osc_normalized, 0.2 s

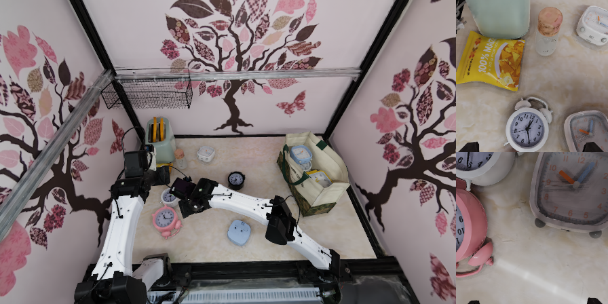R 229 201 118, 24 26 -94, 42 -90 -14, 71. L 317 333 250, 69 4 -72, 6 -100 0, 70. Camera -116 60 891, 64 -1 -77, -2 -100 -1

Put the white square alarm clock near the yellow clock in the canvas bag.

[0.098, -0.022, -0.103, 0.000, 0.001, -0.148, -0.95, 0.000, 0.000, 0.000, 0.000, 0.000, 0.000, -0.55]
